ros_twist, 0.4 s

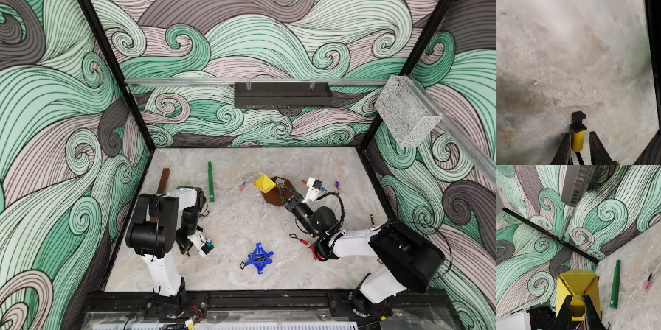R 327 -52 222, 81 56 17, 40 -31 -87, 12. L 182 305 18, -44 22 -87, -71 51 49, 21. Camera -135 75 876, 65 -1 -76, -1 -100 1

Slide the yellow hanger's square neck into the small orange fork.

right_twist: {linear: {x: 0.000, y: -0.001, z: -0.001}, angular: {x: 0.00, y: 0.00, z: 0.00}}
right_gripper: {position: 0.000}
left_twist: {linear: {x: 0.002, y: 0.006, z: -0.009}, angular: {x: -0.01, y: 0.00, z: 0.00}}
left_gripper: {position: 0.021}
